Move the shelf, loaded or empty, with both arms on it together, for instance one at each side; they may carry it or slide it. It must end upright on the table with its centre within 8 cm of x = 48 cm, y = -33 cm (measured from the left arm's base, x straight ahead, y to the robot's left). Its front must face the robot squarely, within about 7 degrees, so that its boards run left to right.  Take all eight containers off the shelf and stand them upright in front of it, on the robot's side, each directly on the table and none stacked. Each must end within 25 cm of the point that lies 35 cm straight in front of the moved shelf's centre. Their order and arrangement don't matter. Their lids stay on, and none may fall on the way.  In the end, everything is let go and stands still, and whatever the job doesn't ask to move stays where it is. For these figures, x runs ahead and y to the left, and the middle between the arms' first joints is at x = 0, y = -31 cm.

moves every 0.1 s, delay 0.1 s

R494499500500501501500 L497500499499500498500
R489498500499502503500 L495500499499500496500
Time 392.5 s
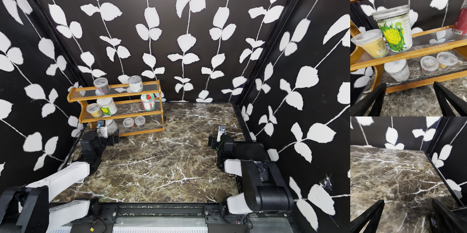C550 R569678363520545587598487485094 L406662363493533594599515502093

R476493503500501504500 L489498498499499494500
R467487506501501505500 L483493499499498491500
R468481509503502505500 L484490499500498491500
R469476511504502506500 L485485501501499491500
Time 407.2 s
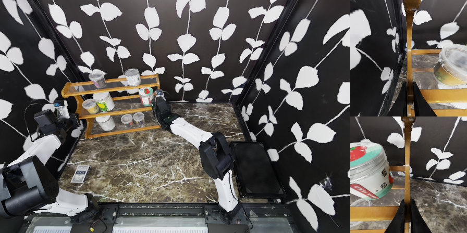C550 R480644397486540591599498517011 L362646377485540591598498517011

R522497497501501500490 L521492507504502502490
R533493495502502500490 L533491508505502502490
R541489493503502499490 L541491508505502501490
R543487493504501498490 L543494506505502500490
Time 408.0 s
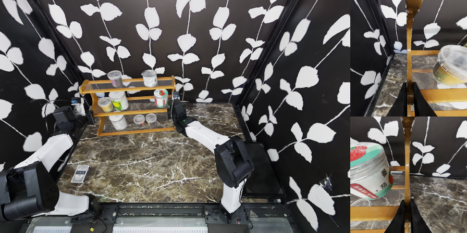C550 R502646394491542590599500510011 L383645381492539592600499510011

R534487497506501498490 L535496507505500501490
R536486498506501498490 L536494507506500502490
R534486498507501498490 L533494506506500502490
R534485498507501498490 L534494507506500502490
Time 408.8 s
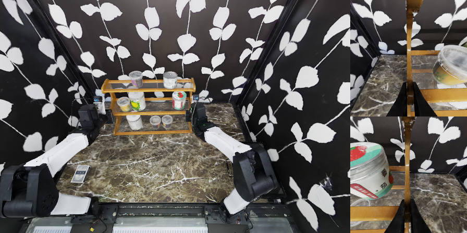C550 R527646389496543590600500504011 L408645384498540592600498503011

R530486501507501498490 L532494512507500502490
R530487501507501498490 L532495515507500502490
R531488502507502499490 L532496517507500502490
R527493502507502499490 L528500518507500503490
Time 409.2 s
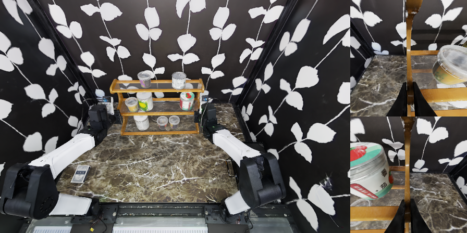C550 R540647387498543590600500502011 L420646384500540592600498500011

R521495503507501499490 L523503517507499503490
R510500505508501499490 L512507516508498503490
R505503507508500499490 L505511514508497503490
R501505508508500499490 L500514513508497503490
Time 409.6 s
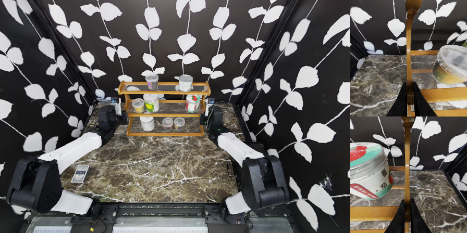C550 R546650386500543590600501500011 L427649385503540592600499498011

R498507509507499498490 L498518511507496502490
R496506509506499498490 L496518509506496502490
R495508509504498498490 L495520508504495502490
R495509509504498498490 L495520507503495503490
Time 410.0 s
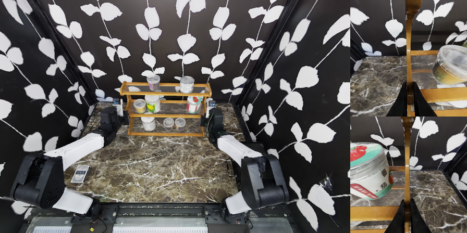C550 R547652385501541591600501498011 L428651386504537593600499497011

R495510509503498498490 L495520507503495503490
R494508509503498498490 L494518506503495503490
R494508508503498498490 L494519506503495502490
R494509508503498498490 L494520505503495502490
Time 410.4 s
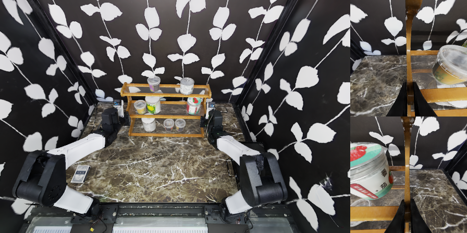C550 R547655385501541591600501498011 L428653387504538593600499496011

R494510508503498498490 L494520505503495503490
R494511508502498498490 L494520505502495503490
R494511507 L494521504501495503490
R494511506 L494520504501495503490
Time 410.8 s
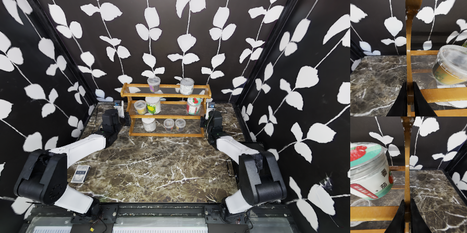C550 R548655386501540592600500498011 L428654387504536593600498496011

R494511506 L493520503501495503490
R494511506 L493520503500495503490
R494511506 L493520503500495503490
R494510506 L493520503500495503490
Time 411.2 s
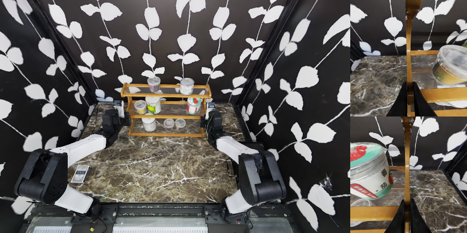C550 R548655386501539592600500498011 L428654387504536593600498496011

R494510505 L494520503500495503490
R494509504 L494518502500495503490
R494509502 L494514501500496503490
R495508501 L494512499499496503490
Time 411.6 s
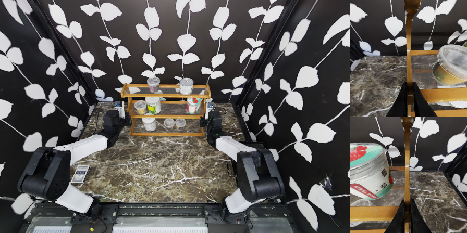C550 R547656387502537593600499499011 L428656388503534594600498498011

R495508500 L494511499499497503490
R495508500 L495511499498497502490
R495507499 L495511499497498502490
R496507499 L495511499497498502490
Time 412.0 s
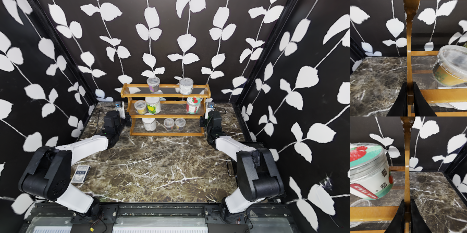C550 R547656388501537593600499499011 L428656388501533595600499499011

R496507498 L495511498496499501490
R496508498 L496511498496499501490
R496507498 L496511498496499501490
R496507498 L496511498496499501490
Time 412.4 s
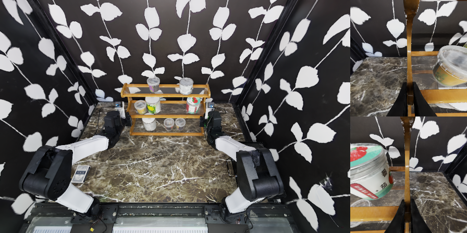C550 R547656388502536593600499499011 L428656389501532595600499500011

R496507498497499500490 L496511498496499501490
R496507498 L496510498496499501490
R496507498 L497510498496499501490
R497507498 L497510498496499501490
R496507498 L497510498496499501490
R496507498 L497510498496499501490
R496507498 L497510498496499501490
R496507498 L497510498496499501490
R496507498 L497509498497500501490
R497507498 L497509498497500501490
R496507498 L497509498497500501490
R496507498 L497509498497499501490
R496507498 L498509498497500501490
R496507498 L498509498497500501490
R496507498 L498509498497500501490
R496507498 L499509498497500501490
R497507498 L499509498497500501490
R496507498 L499509498497500501490
R496507498497498500490 L499509498497500501490
R496507498497499500526 L499509498497500501526
R496507498497499500526 L499509498497500501526
R498509497496499499519 L498509497496500501520
R509526493489500497500 L497509495495499502500
R512535491486501496500 L497509495495499502500
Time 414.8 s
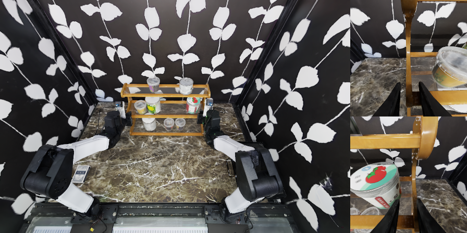C550 R543648390498525597600503501035 L428655389502530595600499499035

R510536491485501496500 L498509495495499502500
R510533488485502495500 L497507493496499502500
R508530485486501496500 L496504491496499502500
R506522475489501496500 L496499481498498501500
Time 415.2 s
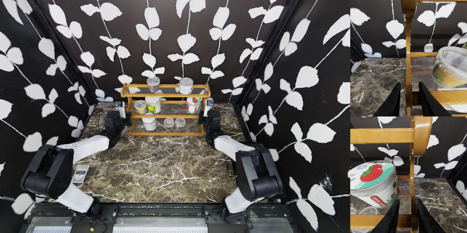C550 R544650390499529596600503501035 L428656389502531595600499499035

R505514465493501497500 L496495472499498501500
R504506454497501497500 L495494462502498501500
R504500451501501498500 L496491458505497501500
R503501463 L497489469507497500500
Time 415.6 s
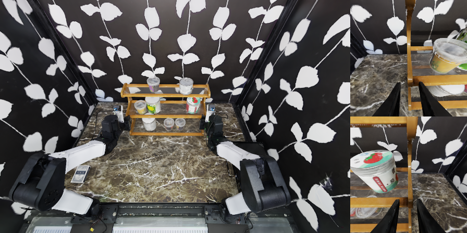C550 R546652380499530595600502500035 L427658379502535594600500498035

R493507470503501498500 L502473480515495498500
R485513474505501499500 L508461486522494496500
R475525478504499499507 L518466491524494495509
R472527486505499500507 L523469498526494494509
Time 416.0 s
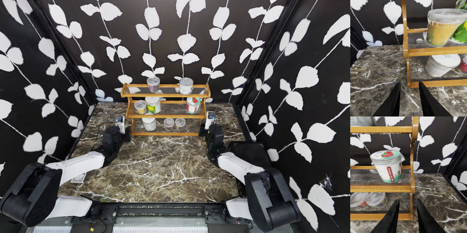C550 R541654369497524597600502503038 L431667366502538592600505496040

R475522495506500500500 L521467507526493492505
R476528496504501500520 L521474509524492491532
R476528496504501500520 L523476509523492491532
R475528496504500500510 L525478508522493490517
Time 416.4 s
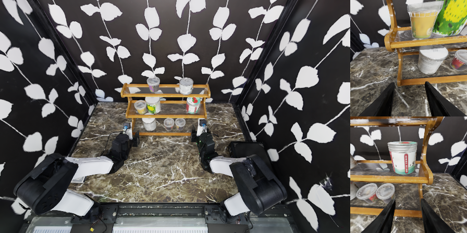C550 R532660369493518598600502506055 L439671366501531595600507496067

R474532495503499500510 L526481507521493490518
R475533494502499500510 L525481507520493489517
R475532494502499499505 L526481508520494489509
R483523495 L519473510519494488500
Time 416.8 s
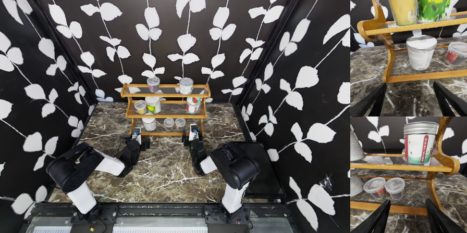C550 R521672368489514598599502511070 L450682364501527596599510496093

R486519499501501499500 L517468514519494487500
R487516502500501499500 L515467515518495488500
R486520502 L516472514516496489500
R488524500496500496500 L515475511514496490500
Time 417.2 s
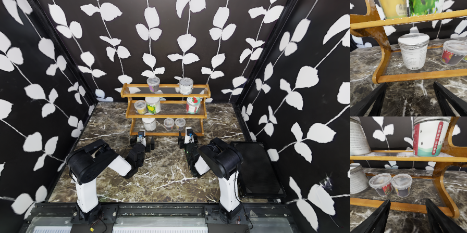C550 R515676368487511599599503513070 L454684365501523597600509497093

R491522499496500496500 L512474510513496490500
R495520502495500496500 L510471513513496490500
R496519503495500495500 L507471515512497491500
R496519504494500495500 L506471516511497491500
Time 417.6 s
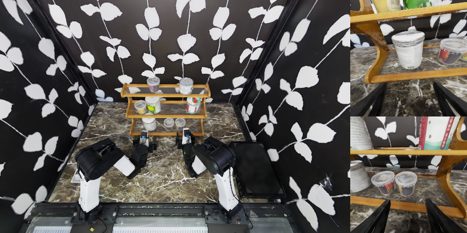C550 R513678369486510599599503514070 L457686366501522598600508497093

R496520504494500495500 L505472517511497491500
R498521502493500494500 L505473515510498492500
R499521503493500494500 L504474514510498492500
R500520503493500494500 L502473515510497492500
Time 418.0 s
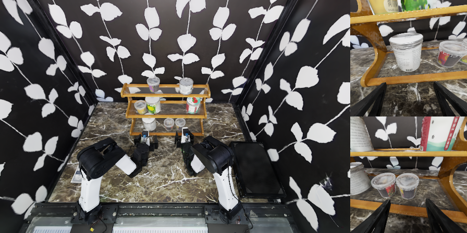C550 R512678371486509599599503514070 L458685367502521598600508497093

R500521502493500494500 L502473515510497492500
R500522500492500494500 L502473513510497492500
R501524499492500493500 L502475511509498493500
R501523498492500493500 L502475510509498493500
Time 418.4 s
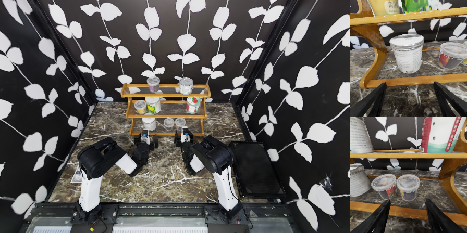C550 R511677372486508599599504514070 L458685368501520598600507497093

R501523498492500494500 L502475510509498493500
R501522498492500494500 L502475510509497493500
R501520499493500494500 L502477509509498493500
R501516499494500495500 L501481506507498494500
R500511499496500497500 L499487503505498496500
